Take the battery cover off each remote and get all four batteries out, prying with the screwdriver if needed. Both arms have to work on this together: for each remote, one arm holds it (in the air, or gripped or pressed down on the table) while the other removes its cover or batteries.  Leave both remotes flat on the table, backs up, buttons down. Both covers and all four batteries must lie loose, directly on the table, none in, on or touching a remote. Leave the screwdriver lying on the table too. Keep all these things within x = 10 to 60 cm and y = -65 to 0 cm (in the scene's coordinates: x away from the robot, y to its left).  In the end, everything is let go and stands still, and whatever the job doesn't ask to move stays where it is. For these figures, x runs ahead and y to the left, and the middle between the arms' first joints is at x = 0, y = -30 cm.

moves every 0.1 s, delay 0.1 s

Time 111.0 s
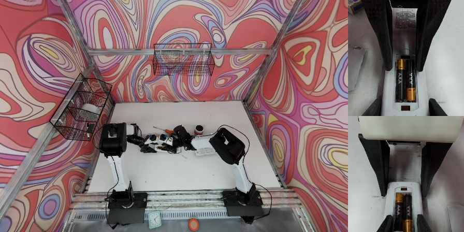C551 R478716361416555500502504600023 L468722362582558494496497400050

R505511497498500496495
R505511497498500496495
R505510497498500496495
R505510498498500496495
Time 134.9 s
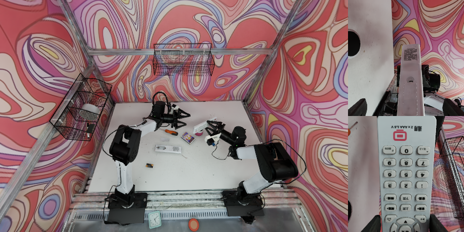C551 R547679383422506563506401516050 L521672386597521507521402506082

R506474502511503502490 L511472474501509493500
R504477501509502502490 L510470475502509493500
R502483501507502502490 L509469476503509493500
R502490502504501501490 L507468478504508493500
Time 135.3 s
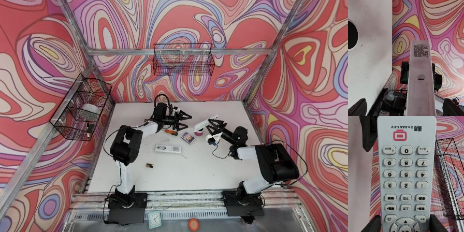C551 R548673383423499564508401508050 L523673383598521505520403510082

R501496502 L505468480504508493500
R501499502 L504469481505508494500
R500500502 L504470482505508494500
R500500502 L504471482505508494500
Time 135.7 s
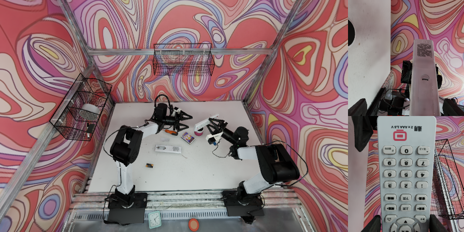C551 R549672383423498564508401506050 L524672383598520505519402510082

R500500502 L504471482505508494500
L503473483505508495500
L502482487503507496500
L501493492501505498500
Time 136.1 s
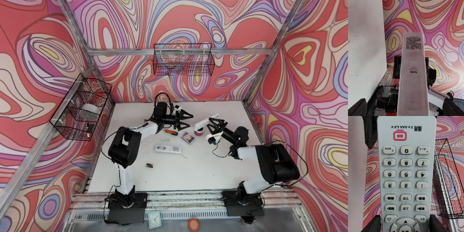C551 R549671383423497564508401506050 L524665379599515501515401504082

R500502500 L500501497
R500503500 L500503500
R500502500 L500503501
R500502500 L500504502
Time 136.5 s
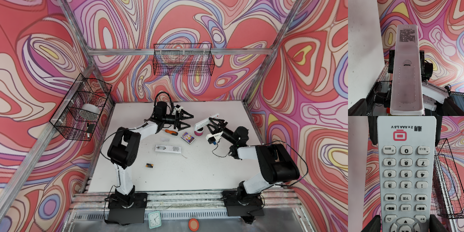C551 R549671384423497564508401506050 L524664378599514498514401503082

R500502500 L500504503
L500504503
L500503503
L501503502
L500503502
L501503502
L500503502
L500503502
L500503502
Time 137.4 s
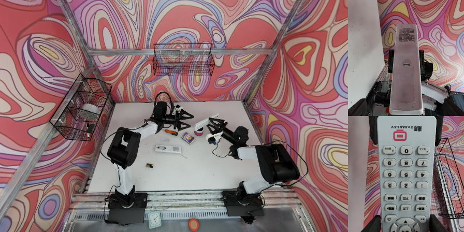C551 R549672384423498564508401506050 L524664378599514498514401504083

L500502502
L500501502
hold
L500499502
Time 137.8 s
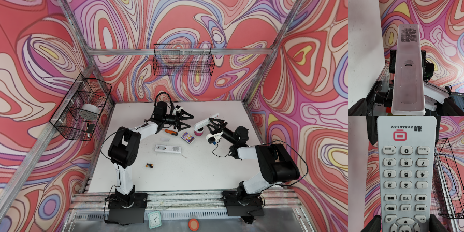C551 R549672384423498564508401506050 L524665378599514498515401505083

L500499502
L508499495
L513500490501500498500
L516500487
L515501485
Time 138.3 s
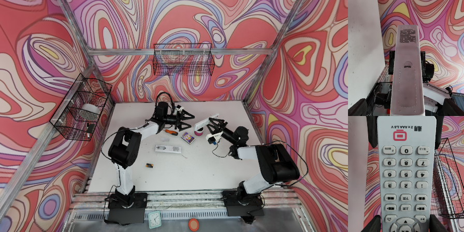C551 R549672384423498564508401506050 L528664377599514498514401502083

L511503487
L508503489
L507501490
L506500490
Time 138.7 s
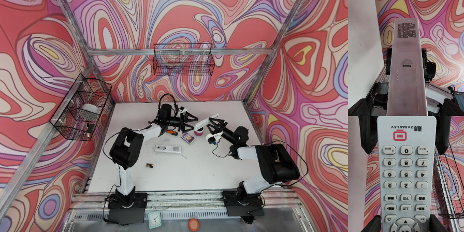C551 R549672384423498564508401506050 L531665374599514497514401502083

L504500491
L503499491
L502499491
L502498491
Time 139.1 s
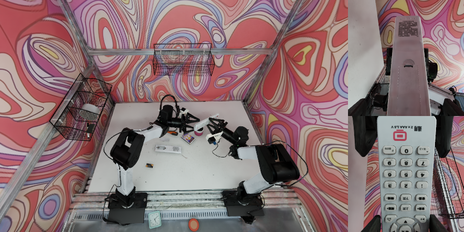C551 R549672384423498564508401506050 L533666373599514498514401503083

L502498490
L501497491
L500496492
L499495493501499498460
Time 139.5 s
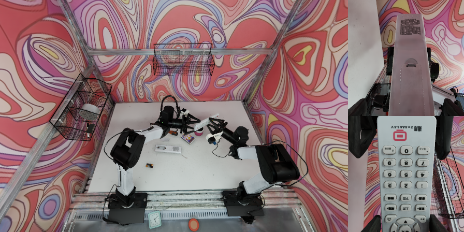C551 R549672384423498564508401506050 L534667372599514498514401503083

L499495494501499498460
L499495493501500499460
R500497500 L498498493499500500460
R500497500 L498498493499500500460
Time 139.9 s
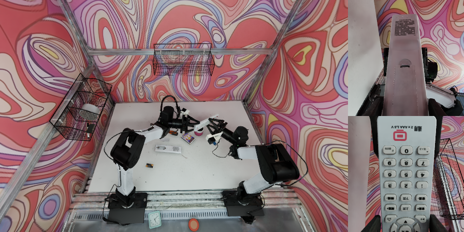C551 R548673383423499564508401507050 L534666372599513499513401502049

R501497501 L499498494499500500460
R501497501 L499498495
R502497502 L500498496
R502497502 L500498497
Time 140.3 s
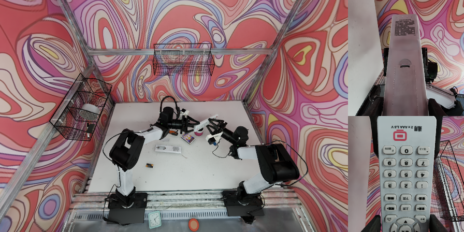C551 R548673383422499562508401507050 L533666371599513500513401502049

R502497502 L500499497
R502497502 L500499497
R502497502 L500499497
R502498502 L500499497
R502498502 L500499497
R502498502 L500499498
R502498502 L500499498
R502498502 L500499498
R502498502 L500499498
R502498502 L500499498
R502498502 L500499498
R502499502 L500499498
R502499502 L500499498
R502499502 L500499498
R502499502 L500499498
R502499502 L500499498
R502499502 L500499498
R502499502 L500500498
R502499501 L501500498
R502499501500501500527 L500500498
R502499501500501500527 L500500498
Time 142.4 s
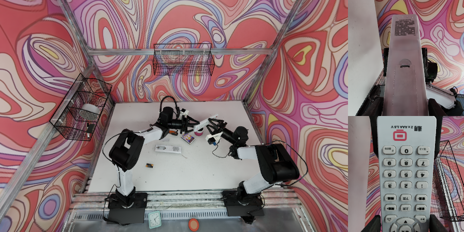C551 R548672383423498563508401507052 L533665371599513500513401502049

R502499501500501500523 L501500498
R492506493497493498500 L500498507504497499490
R488508490497490498500 L500499511504495500490
R488508490497490498500 L500499511504495500490
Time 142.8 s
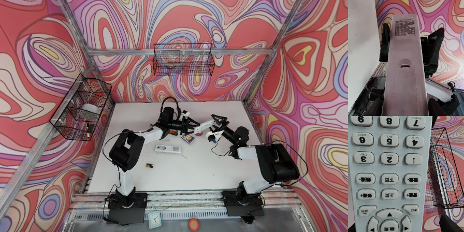C551 R552670386429495570511401503075 L534665368599513493513401506049

R493508484497490498500 L493495515510494501490
R498508479497491498500 L486491520515494502490
R507509472498492498500 L483492514521495503490
R512510467498493498500 L479494510526495505490
R510510471497493499500 L479500503529496506490
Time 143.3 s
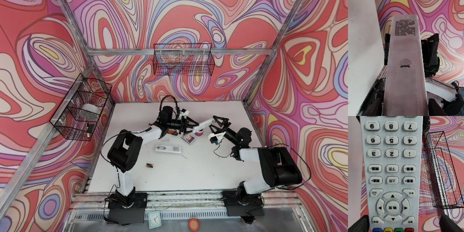C551 R556670382428495569510401503075 L530665369599516497516402493049

R504507475496492499500 L481506495530498507490
R497506484494492500500 L482515490530499508490
R494508490492492501500 L481521490529500509490
R493512496489492502500 L481524490529501510490
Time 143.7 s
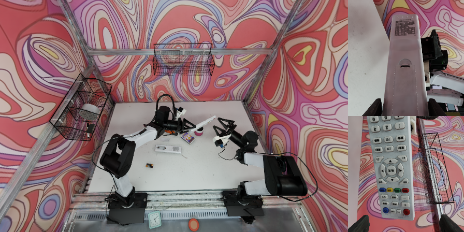C551 R558667378427494568509400501075 L525666364597523501522408467049

R493512500488493502500 L480523490529501510490
R493509503489493502500 L480524488530502510490
R492508504489494503500 L479525486530503510490
R492509505488494503500 L479526486530505511490
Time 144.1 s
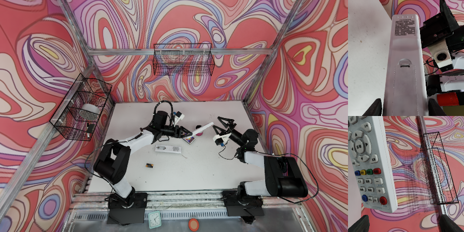C551 R558666380426496567511401506075 L520673358595531504528421445049

R491510505488493503500 L479528486529506511490
R490511507487493503500 L479529485529507511490
R489513507487493503500 L479532484528508512490
R489514507486493503500 L478533483527509512490
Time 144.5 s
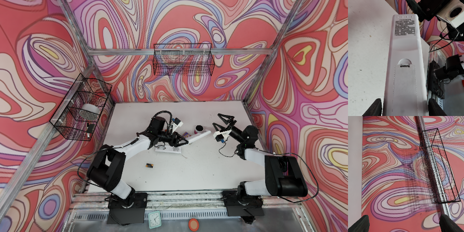C551 R558664383426497567514401510075 L515681351592539505529440425049

R488515507486493503500 L478534483527510512490
R487514507486494503500 L478535481526511512490
R486515508485494503500 L477537480526512512490
R486515508485494503500 L477538480525513512490
